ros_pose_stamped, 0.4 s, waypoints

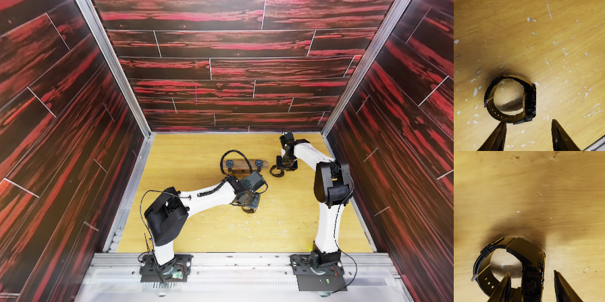R 440 -243 43, 16 -2 -99, -12 -99 0, 40. L 234 -52 94, 21 -33 -92, -39 -89 23, 47. Camera -107 56 889, 62 0 -78, 0 -100 0
right_pose: {position: {x: 0.4400, y: -0.2431, z: 0.0433}, orientation: {x: 0.995, y: -0.060, z: 0.082, w: 0.006}}
right_gripper: {position: 0.0396}
left_pose: {position: {x: 0.2344, y: -0.0517, z: 0.0944}, orientation: {x: 0.962, y: -0.183, z: 0.139, w: 0.147}}
left_gripper: {position: 0.0466}

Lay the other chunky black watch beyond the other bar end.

right_pose: {position: {x: 0.4406, y: -0.2409, z: 0.0920}, orientation: {x: 0.995, y: -0.058, z: 0.080, w: 0.004}}
right_gripper: {position: 0.0398}
left_pose: {position: {x: 0.2342, y: -0.0520, z: 0.0945}, orientation: {x: 0.962, y: -0.184, z: 0.138, w: 0.148}}
left_gripper: {position: 0.0458}
